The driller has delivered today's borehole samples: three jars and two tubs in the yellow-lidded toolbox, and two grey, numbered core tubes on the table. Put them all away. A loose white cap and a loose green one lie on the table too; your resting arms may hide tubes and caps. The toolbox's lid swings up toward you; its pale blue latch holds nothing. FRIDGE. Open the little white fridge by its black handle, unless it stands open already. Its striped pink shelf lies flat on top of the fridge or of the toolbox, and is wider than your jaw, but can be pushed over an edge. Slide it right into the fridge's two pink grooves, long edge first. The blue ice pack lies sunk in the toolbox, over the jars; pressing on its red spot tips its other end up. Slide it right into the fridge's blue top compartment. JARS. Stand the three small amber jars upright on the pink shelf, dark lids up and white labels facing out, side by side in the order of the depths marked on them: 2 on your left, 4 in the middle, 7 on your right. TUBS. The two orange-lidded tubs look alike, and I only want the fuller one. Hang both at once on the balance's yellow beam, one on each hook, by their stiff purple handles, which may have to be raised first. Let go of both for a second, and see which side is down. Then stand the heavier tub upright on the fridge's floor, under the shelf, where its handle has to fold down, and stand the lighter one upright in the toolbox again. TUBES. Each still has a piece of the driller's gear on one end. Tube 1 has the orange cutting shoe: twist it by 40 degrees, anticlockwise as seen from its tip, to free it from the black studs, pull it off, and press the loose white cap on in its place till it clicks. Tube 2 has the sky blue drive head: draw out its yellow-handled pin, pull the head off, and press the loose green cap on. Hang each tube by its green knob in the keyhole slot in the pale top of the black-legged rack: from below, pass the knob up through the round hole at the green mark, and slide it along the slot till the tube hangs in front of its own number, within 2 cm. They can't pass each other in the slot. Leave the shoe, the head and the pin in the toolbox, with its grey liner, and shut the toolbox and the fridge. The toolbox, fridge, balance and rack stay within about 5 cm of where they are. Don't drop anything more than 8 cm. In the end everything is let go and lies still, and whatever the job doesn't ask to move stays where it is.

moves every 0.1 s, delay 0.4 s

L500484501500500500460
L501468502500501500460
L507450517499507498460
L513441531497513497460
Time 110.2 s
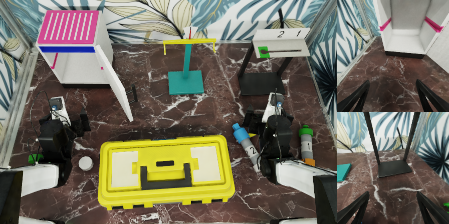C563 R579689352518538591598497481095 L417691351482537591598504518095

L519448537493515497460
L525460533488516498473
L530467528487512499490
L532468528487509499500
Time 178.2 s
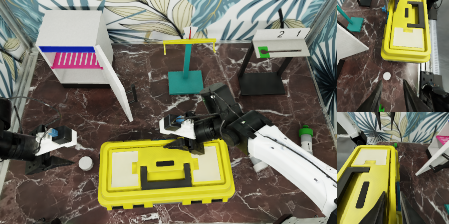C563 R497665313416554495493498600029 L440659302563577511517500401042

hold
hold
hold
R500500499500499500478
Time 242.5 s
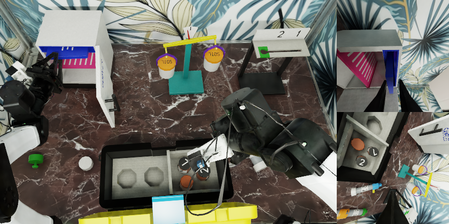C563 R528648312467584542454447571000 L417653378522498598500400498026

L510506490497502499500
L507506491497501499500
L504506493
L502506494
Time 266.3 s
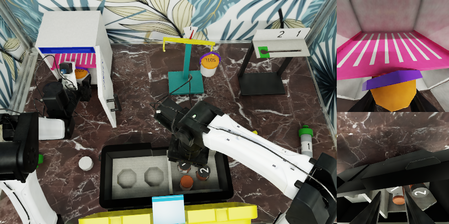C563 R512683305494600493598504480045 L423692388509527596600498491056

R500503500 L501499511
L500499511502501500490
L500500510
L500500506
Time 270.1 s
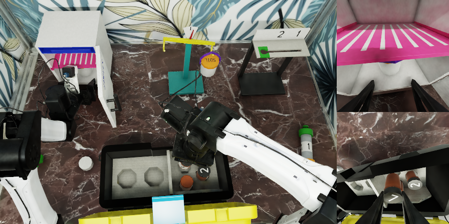C563 R513674304486599500597513480035 L423696385510530595600498490075

R473464504511497511490 L502464466512506507500
R462460517512498515490 L505453460517509509500
R455460528511499517490 L507445455521512511500
R455471538510501515490 L509443457522513512500
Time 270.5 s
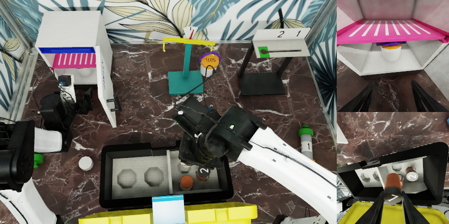C563 R514665302478597508596523484035 L422695375509534594600498491075

R459481542509501513490 L511445463521512512500
R465489542508501511490 L513452468519512511500
R475490532507501509490 L510466478514509508500
R474488533508500509490 L511469478513509508500
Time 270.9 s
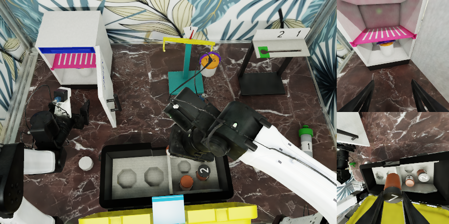C563 R504654306467593516593535490035 L424687359515527595598506483075

R473487536509500509490 L515469476513510508500
R469488545510501509490 L518464470514511509500
R476491536508501508490 L514471478511508507500
R483491523507500506490 L517476479508509507500
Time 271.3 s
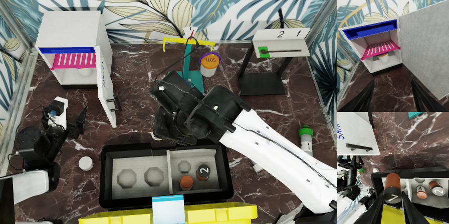C563 R496653316463591521591540490035 L427676349523515596595517474075

R490488512506499506490 L522481478506510508500
R492485509506499506490 L527478473507512508500
R492486509506500506490 L522483480506510507500
R492486508505500506490 L523487482504510507500
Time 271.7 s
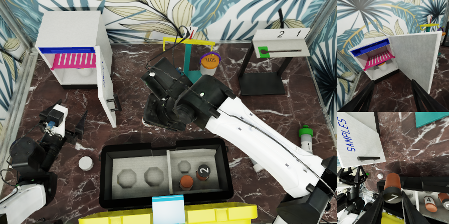C563 R490654326460589525590543490035 L432665342531504595591527469075

R494487507505500505490 L526490482503510507500
R496490505503500504490 L531481477506512508500
R498493503502500502490 L522482483506509506500
R500495501 L524486485505508507500
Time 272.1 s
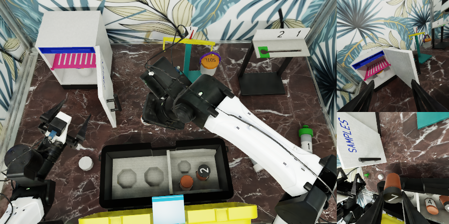C563 R489654327459588526589544492035 L438657335540498592586536463075

R500497500 L530488486505508507500
R501499499 L538484483507510508500
R501500499 L524483489507505506500
R501500498 L522489493507502506500
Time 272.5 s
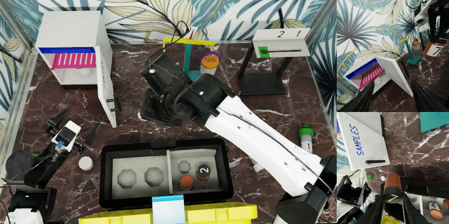C563 R487651328456585529588547493035 L447653329550496586579543456075

R501500499 L524497495506501506500
L529499494506503506500
L522498497506501505500
L515496504506498503500
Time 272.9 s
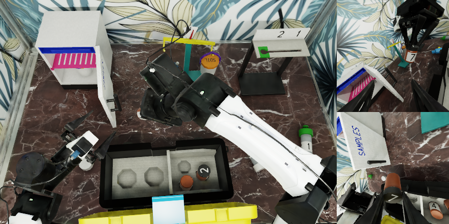C563 R487651329456585529588548493035 L459652323562498578569549446075

L512491507507497501500
L512488508508497500500
L509484508509497499500
L507478508510497498500
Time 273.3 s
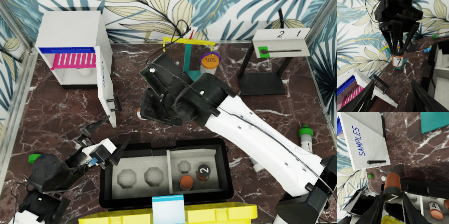C563 R487651329456585529588548493035 L469656320568502574561553442075

L506476507510498497500
L507476507509498497500
L507477506508499497500
L508478506508499497500
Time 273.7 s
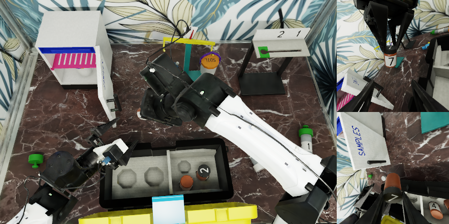C563 R487651329456585529588548493035 L474660321568507573559555441075

L505478506508499497500
L503478505508498497500
L500477504508498497500
L500477504507498496500
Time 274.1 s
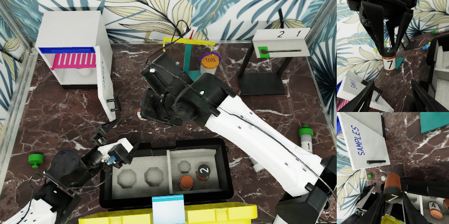C563 R487651328456585529588547493035 L476660322568506573558556441075

L500478503507499496500
L500478503507499496500
L500481503506499497500
L500488502504499498500
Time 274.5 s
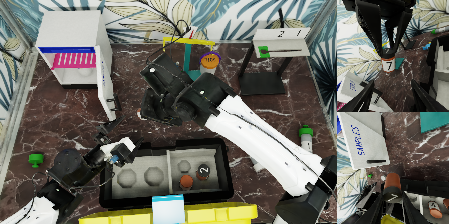C563 R487651328456585529588547493035 L477660323568506573558557442075

L500494500
hold
hold
hold
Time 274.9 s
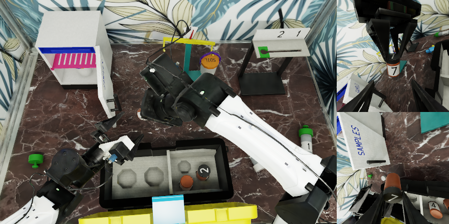C563 R487651328456585529588547493035 L477656324567500574560558445075

hold
hold
L500502500
L500502500
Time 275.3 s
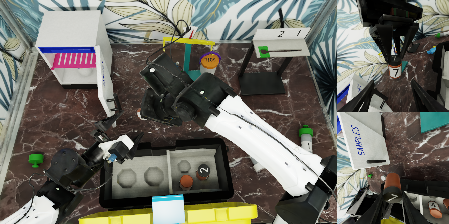C563 R487651328456585529588547493035 L477654324567499574561559446075

L500502500
L505505506498501502478
L510507512496501503478
L514507516495501503488
L514507515496502502500
L512507511496502502500
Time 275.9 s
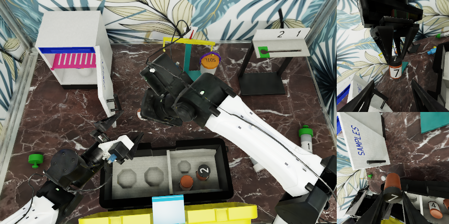C563 R487651328456585529588547493035 L477654324567498574561559447071

L508506507497501501500
L507502506
L507502506498501501500
L508503507
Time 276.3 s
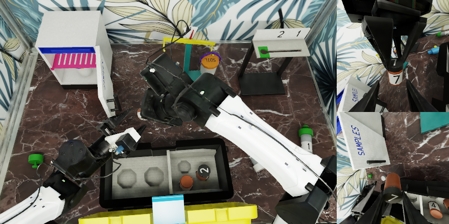C563 R487651328456585529588547493035 L481656328567503574559558444054

L508503507
L508506507497501501500
L506506505497501501500
L504503504
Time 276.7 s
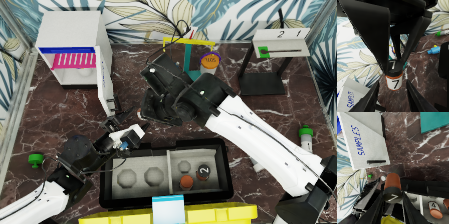C563 R487651328456585529588547493035 L483656330568504573558558443054

L503504502
L502506501
L502506501
L502506501
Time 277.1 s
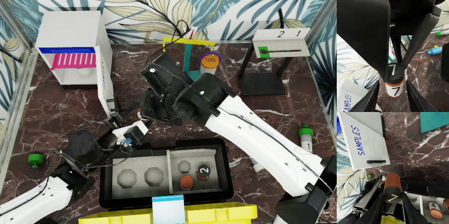C563 R487651328456585529588547493035 L485656332568505573557558442054

L502505501
L501504501
hold
hold
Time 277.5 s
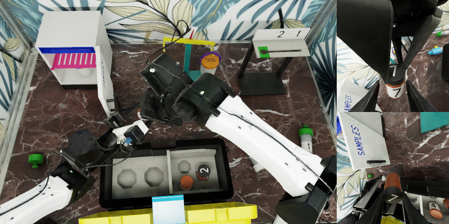C563 R487651328456585529588547493035 L485656332568505573557558442054

hold
L500500500500500500473
L500499500500500500473
L500500500500500500486
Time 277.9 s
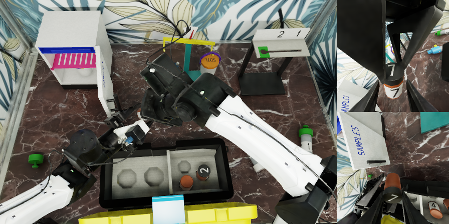C563 R487651328456585529588547493035 L485657332568507573557558441054

L500500500500500500490
L500500500500500500490
L500500500500500500490
hold
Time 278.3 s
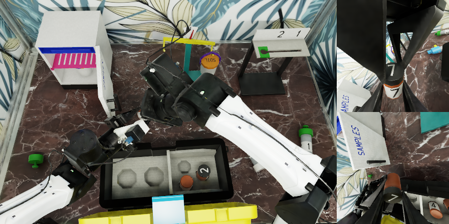C563 R487651328456585529588547493035 L485657332568507573557557441037

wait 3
R500500499500500500514
R500500500500500500513
R500500500500500500510
L500497500
R500503500 L500497500
R500503500 L500497500
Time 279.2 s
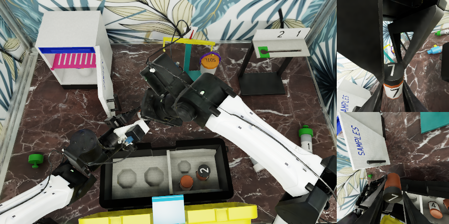C563 R487651328456585529588548493043 L485657332568507573557557441037

R500503500 L500497500
R500503500 L500497500
R506493494502499501500 L500497500
R512482488504498503500 L500497500
R517486485506491500500 L500497500
R517493485507484498500 L500497500
R514508488507479493500 L500497500
R512520490506476490500 L500498500
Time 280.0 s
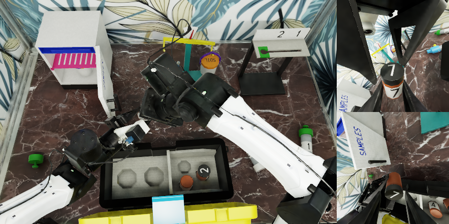C563 R488649328455585529587548494048 L485658332568508573557557440037

R511523490506474489500 L487495494501497498490
R512521488506473490500 L475494489502495497490
R511515488506475492500 L469484495500491496490
R510512489505478493500 L468479506497488496490
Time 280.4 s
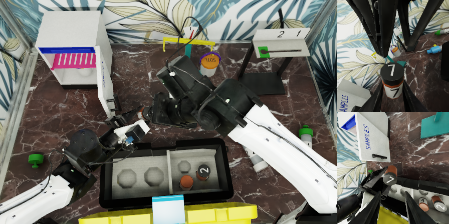C563 R494645324453583530588547509048 L485657332568507573557557441037

R509511489505480494500 L471478516493486496490
R507511491502485495500 L479489515492489498490
R507512490502485495500 L477489515492488497490
R508512490502485494500 L474490516491487497490
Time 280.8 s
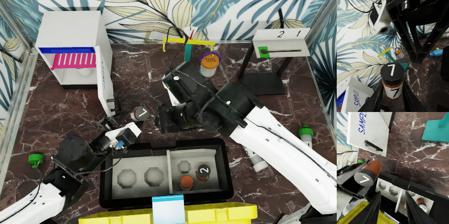C563 R498650322455586525588536532048 L480651330566500575562557446037

R510513488502483493500 L468482519492485496490
R508511490500487495500 L475485515494488496490
R509511489500487495500 L470490514494487496490
R510512488501486495500 L466497514493487496490
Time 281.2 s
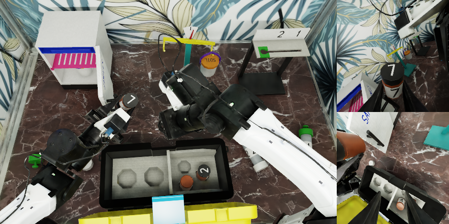C563 R499652320456587523583530547048 L474643334558499582570552451037

R511514486501484494500 L457494517493484495490
R509511488500487495500 L468493512495488496490
R509510488500487495500 L467496510496489495490
R510512487500486494500 L463502510496489495490
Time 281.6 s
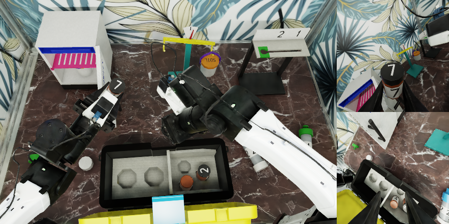C563 R501654319457588522578523558048 L466636339547499588578546459037

R512513486501484494500 L454505512495487495490
R509511487499487495500 L467504508496491496490
R509511488500486495500 L472510509496493495490
R509511487500485495500 L472515512496493493490
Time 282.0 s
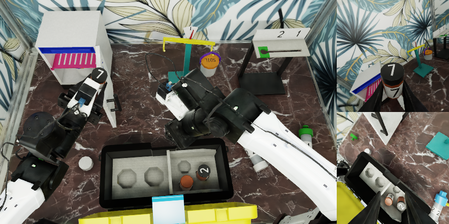C563 R504655317459589520571517569048 L455633344535499594586541469037

R512512485500484494500 L465521518496491491490
R510511487499487495500 L475519514496494493490
R509511487499487495500 L484527514496497492490
R510512487500486494500 L489532516496498491490
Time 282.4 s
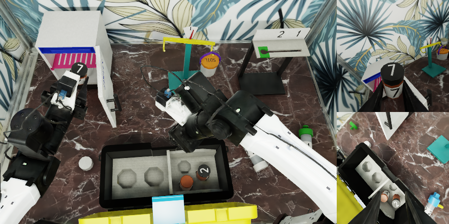C563 R506657315461590518562511578048 L443634347523500597591536479037

R512513485500484493500 L488541522495497490490
R510511487499488495500 L490533516496498492490
R510511487499487494500 L493529514498499491490
R511512487500486494500 L496526515500499490490
